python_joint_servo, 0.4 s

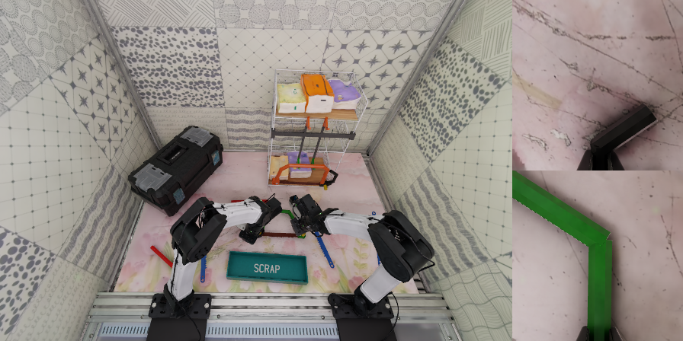R joints 33 96 45 -14 4 7, 299 -124 20, 39 17 -91, 40 -91 0, 15. L joints -48 114 73 -54 -14 -111, 249 86 18, 10 21 -97, 89 -46 -1, 12. Camera -119 62 894, 63 -1 -78, 0 -100 1
right.servo_j([0.577, 1.679, 0.788, -0.239, 0.073, 0.131])
right.gripper.move(0.015)
left.servo_j([-0.838, 1.988, 1.272, -0.937, -0.246, -1.938])
left.gripper.move(0.012)

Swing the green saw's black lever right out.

right.servo_j([0.577, 1.678, 0.787, -0.240, 0.073, 0.138])
right.gripper.move(0.000)
left.servo_j([-0.839, 1.983, 1.275, -0.943, -0.249, -1.946])
left.gripper.move(0.032)
